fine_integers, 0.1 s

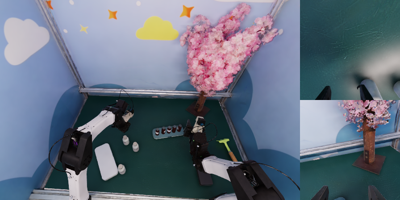R 395 -257 182, 98 -17 -11, -19 -97 -14, 54. L 425 164 79, 24 -7 -97, -54 -84 -7, 41. Camera -56 -1 860, 68 0 -73, -1 -100 0
39535,-25685,18166,22931,-3617,20813,5372,42534,16409,7852,29853,-8868,4011,4150

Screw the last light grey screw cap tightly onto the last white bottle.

39537,-25684,18149,22926,-3620,20820,5430,45605,19413,8491,29747,-7694,6947,4224
